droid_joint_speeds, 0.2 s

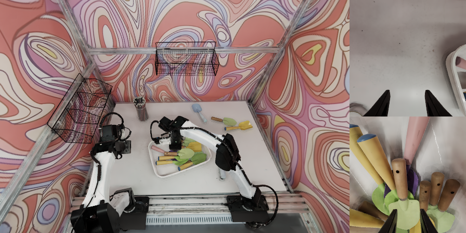R joints 53 132 123 -76 -1 -36, 282 69 97, 2 8 -100, 100 -2 2, 33. L joints 11 61 51 -52 5 8, 257 340 163, 48 2 -88, 4 -100 0, 50. Camera -122 64 892, 63 0 -78, -1 -100 -1

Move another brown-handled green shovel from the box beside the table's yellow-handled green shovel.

[0.00, -0.03, -0.04, 0.03, 0.01, -0.01, 0.65, 0.00, 0.00, 0.00, 0.00, 0.00, 0.00, 0.46]
